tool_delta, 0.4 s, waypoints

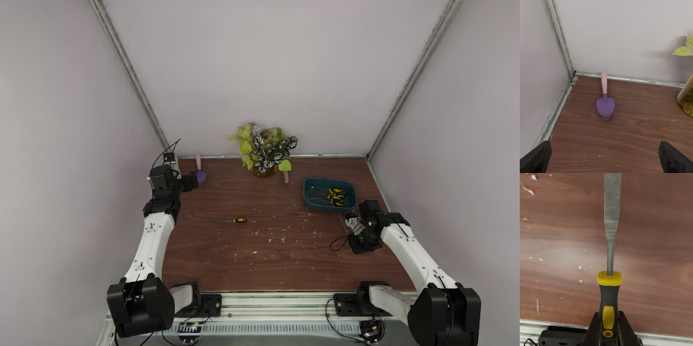R 356 810 300, -1 100 4, 99 0 17, 14. L -318 622 525, -13 44 89, 99 0 15, 93. Camera 897, -1 76 65, 100 2 0

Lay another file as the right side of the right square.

R494500537499501517486 L500500500500500500500
